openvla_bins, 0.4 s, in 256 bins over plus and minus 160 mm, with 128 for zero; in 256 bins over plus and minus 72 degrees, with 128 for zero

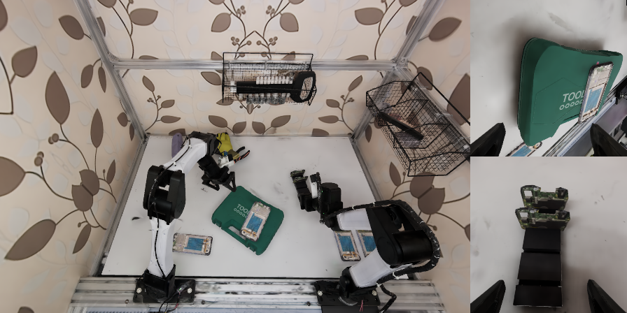R 318 164 982, -12 -19 97, 98 -14 9, 82. L -40 126 913, 46 74 49, 76 -5 -64, 85. Camera 899, -1 -63 -77

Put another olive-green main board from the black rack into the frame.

126 133 141 138 127 129 214 128 128 128 129 128 128 221
